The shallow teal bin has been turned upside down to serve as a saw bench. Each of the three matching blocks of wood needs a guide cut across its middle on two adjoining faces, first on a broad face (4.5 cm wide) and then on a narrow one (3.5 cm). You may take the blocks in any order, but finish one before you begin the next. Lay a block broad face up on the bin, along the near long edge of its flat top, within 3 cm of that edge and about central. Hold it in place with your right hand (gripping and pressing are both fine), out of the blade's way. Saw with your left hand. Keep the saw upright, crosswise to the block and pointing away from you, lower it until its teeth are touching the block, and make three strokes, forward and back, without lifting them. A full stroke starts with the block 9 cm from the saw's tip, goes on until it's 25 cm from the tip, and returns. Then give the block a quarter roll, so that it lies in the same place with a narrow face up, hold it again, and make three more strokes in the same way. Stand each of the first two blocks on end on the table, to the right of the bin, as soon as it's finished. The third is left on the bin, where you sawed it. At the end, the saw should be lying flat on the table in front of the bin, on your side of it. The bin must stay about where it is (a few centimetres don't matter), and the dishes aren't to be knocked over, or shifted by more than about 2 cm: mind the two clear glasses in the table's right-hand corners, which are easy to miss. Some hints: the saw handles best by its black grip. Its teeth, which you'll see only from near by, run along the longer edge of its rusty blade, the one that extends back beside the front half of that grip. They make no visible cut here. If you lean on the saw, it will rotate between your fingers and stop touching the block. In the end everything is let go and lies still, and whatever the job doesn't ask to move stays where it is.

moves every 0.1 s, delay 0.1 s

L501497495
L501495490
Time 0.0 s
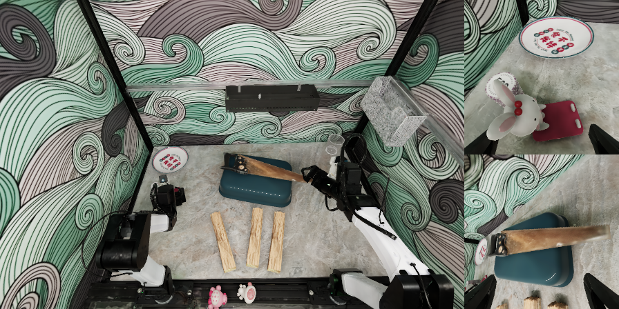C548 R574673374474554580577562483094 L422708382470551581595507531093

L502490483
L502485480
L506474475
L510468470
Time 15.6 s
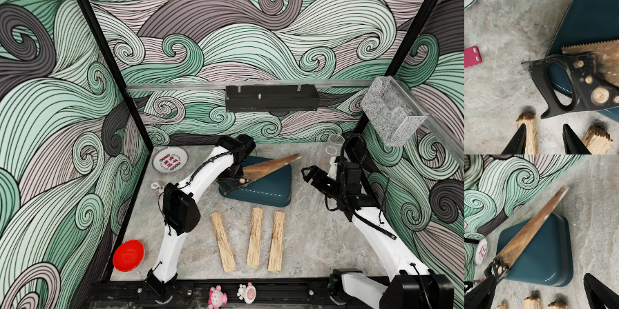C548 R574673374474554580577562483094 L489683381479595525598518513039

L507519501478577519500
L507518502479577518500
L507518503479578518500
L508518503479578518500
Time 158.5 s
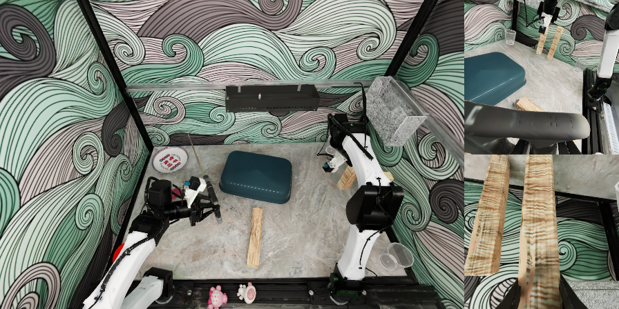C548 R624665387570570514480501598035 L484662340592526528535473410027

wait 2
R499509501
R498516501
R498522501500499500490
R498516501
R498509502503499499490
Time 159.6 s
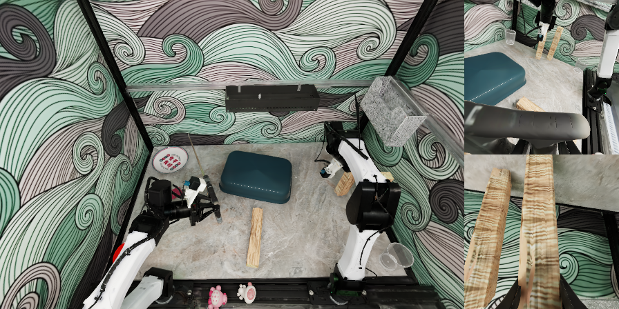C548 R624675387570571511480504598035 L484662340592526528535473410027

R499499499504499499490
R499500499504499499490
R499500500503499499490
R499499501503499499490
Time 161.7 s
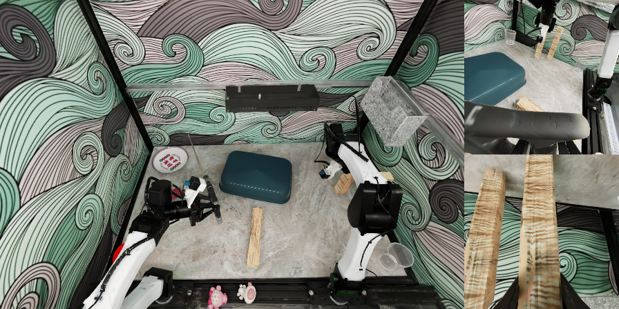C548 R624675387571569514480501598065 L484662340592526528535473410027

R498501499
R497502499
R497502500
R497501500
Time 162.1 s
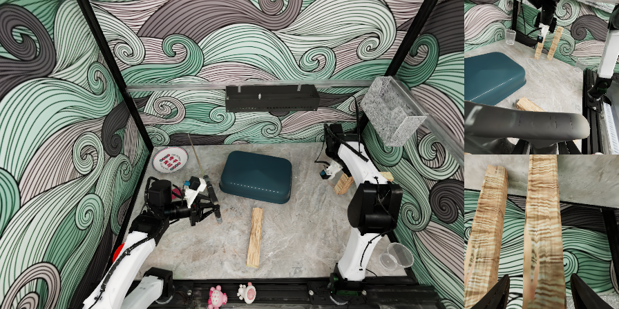C548 R624675387572568514480501598066 L484662340592526528535473410027

R487489498
R476476496
R466462492503502504500
R464458486503505505500
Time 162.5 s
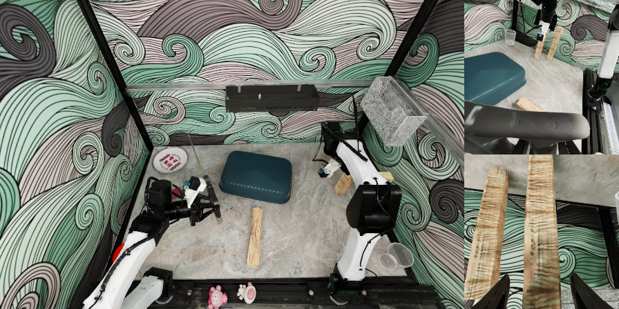C548 R618667388571569518479497598066 L484662340592526528535473410027

R464480477503510508500
R465507471503513511500
R472525475499512510500
R471527476503514512500
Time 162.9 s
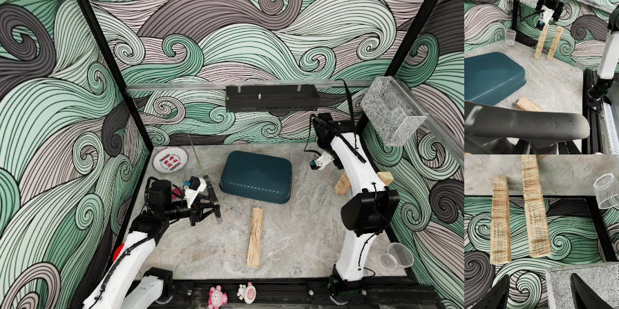C548 R608659383568571519485488598066 L484662340592526528535473410027

R469521476509515513500
R473519479508513511500
R470518479509514512500
R469520479510516513500
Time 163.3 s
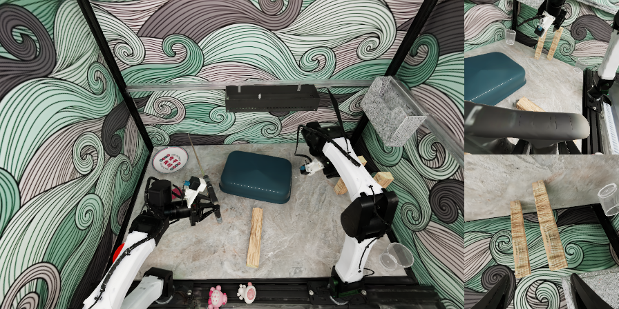C548 R598663376563575517499479598066 L484662340592526528535473410027

R473521481508514512500
R470522479508515512500
R469522478509517513500
R473520481507515512500
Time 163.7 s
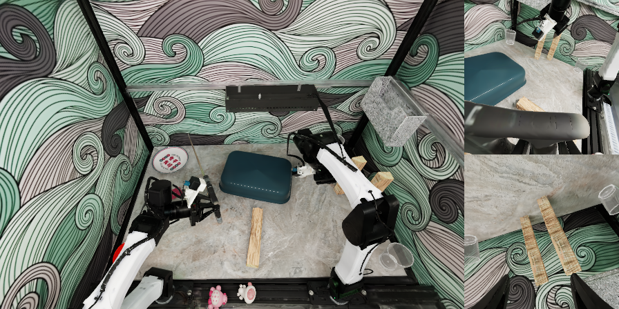C548 R590667371559579518511470595066 L484662340592526528535473410027

R470521479508516513500
R469521477509517513500
R473520480507515512500
R469520480509516513500
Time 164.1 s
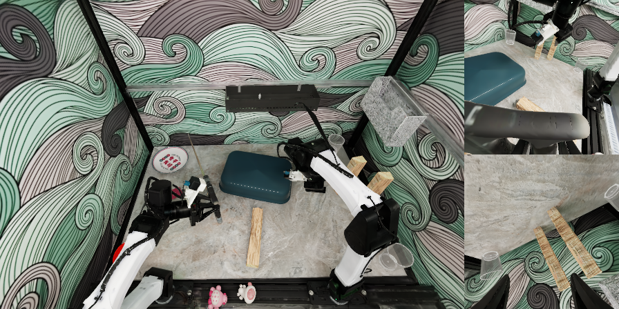C548 R581671364554582518525463590066 L484662340592526528535473410027

R468521480510518514500
R472520482508515512500
R469520482508516513500
R467520481509518514500
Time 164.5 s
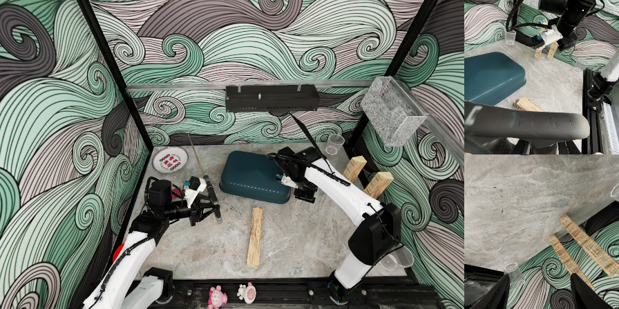C548 R573674358549585521539457582066 L484662340592526528535473410027

R471519482507515512500
R469520480508516513500
R468520479509518515500
R472518482507516513500
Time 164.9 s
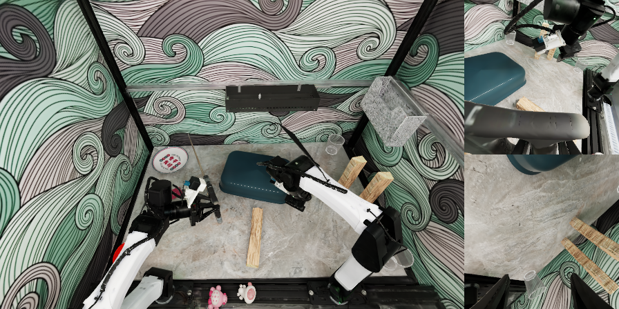C548 R563678351543587524554454570066 L484662340592526528535473410027

R469518481508517514500
R468520480509518515500
R473519481507515512500
R471519480508516514500
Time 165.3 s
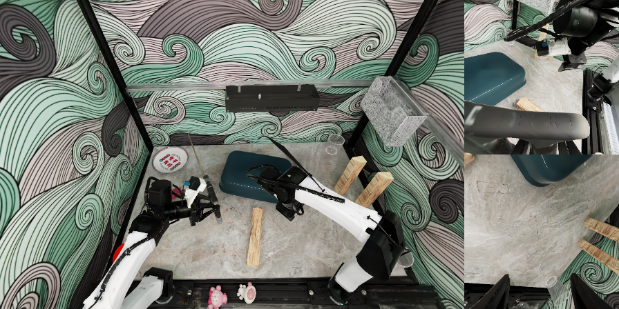C548 R555681345537588528565453560066 L484662340592526528535473410027

R469519480509519515500
R474518482507516513500
R471519480507517514500
R471521479508519515500
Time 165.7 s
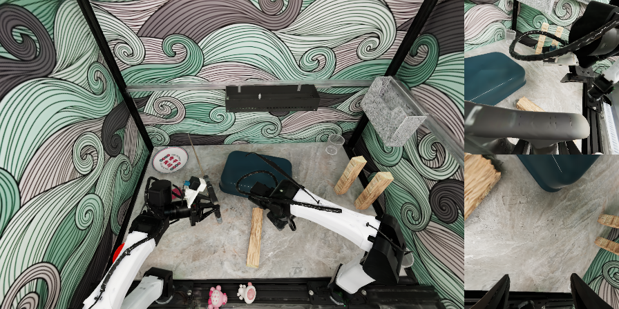C548 R547684339531589533576456547066 L484662340592526528535473410027

R476518482507516512500
R473519480507516513500
R472520480509519515500
R478519484507516512500
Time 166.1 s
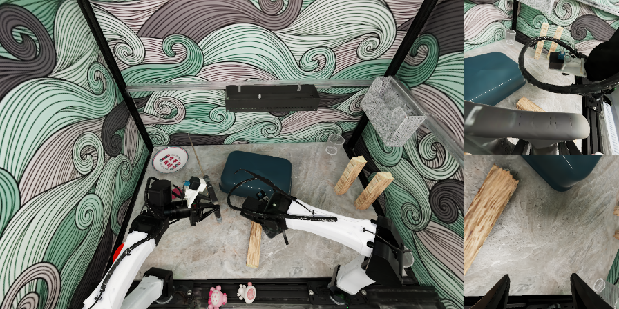C548 R538688332525589538587462532066 L484662340592526528535473410027

R476521482508517513500
R475522482510519514500
R480521487508516510500
R478523484509516511500
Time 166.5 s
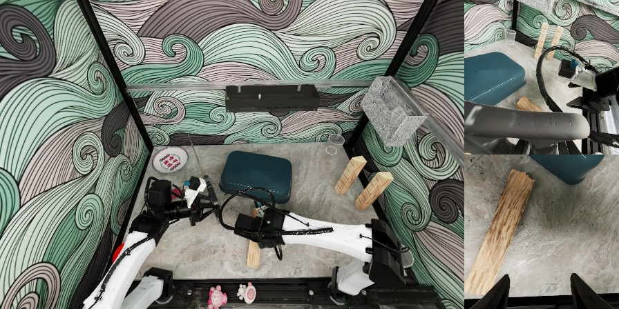C548 R531691325518589543594471520066 L484662340592526528535473410027

R477526484510518511500
R483524488508516508500
R482525486509515509500
R484524489509516510500
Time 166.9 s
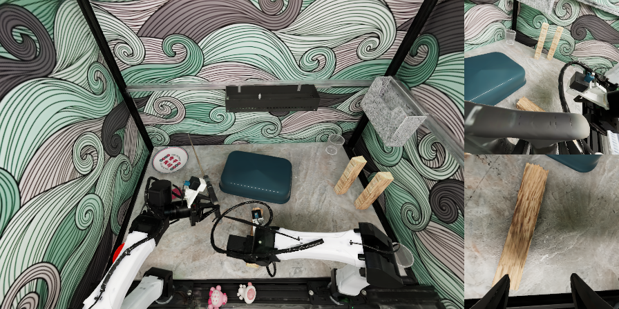C548 R524696318514587547598481507066 L484662340592526528535473410027

R486524489509515509500
R489520492507511506500
R492518495507511505500
R494517497506510504500
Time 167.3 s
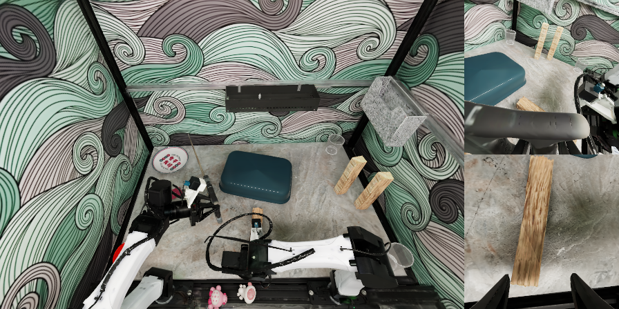C548 R519699314510585552599491496066 L484662340592526528535473410027

R494518495506508503500
R495517496505507502500
R497516498505507501500
R498516499505506500500
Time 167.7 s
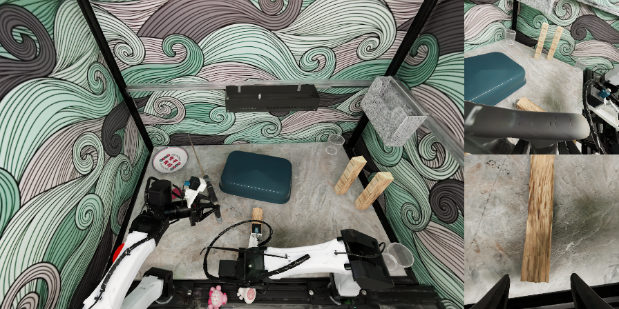C548 R516701311508584554599497489066 L484662340592526528535473410027

R498516499505506500500
R497515498505505500500
R498513499504504499500
R500511501504503499500
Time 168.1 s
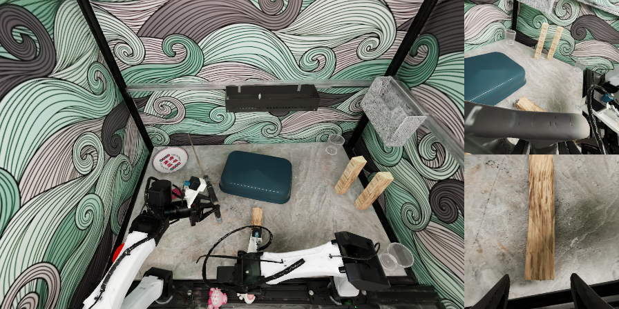C548 R515703310508582556599500485066 L484662340592526528535473410027

R500510503503502498500
R501509504503502498500
R502509504503501497500
R502509504502501496500
